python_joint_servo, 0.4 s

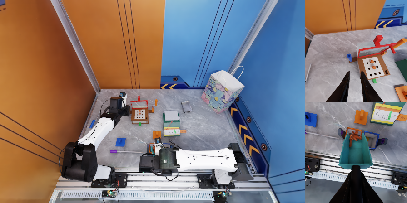R joints 88 98 86 -75 19 76, 66 17 164, 33 4 -94, 18 -98 3, 17. L joints -8 81 55 -12 1 0, 408 243 183, 77 -12 -62, -15 -99 0, 24. Camera -124 54 879, 64 1 -76, 1 -100 0
right.servo_j([1.537, 1.716, 1.505, -1.306, 0.324, 1.333])
right.gripper.move(0.017)
left.servo_j([-0.148, 1.418, 0.953, -0.208, 0.016, 0.003])
left.gripper.move(0.024)

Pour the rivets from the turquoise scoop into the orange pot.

right.servo_j([1.435, 1.766, 1.647, -1.405, 0.146, 1.203])
right.gripper.move(0.000)
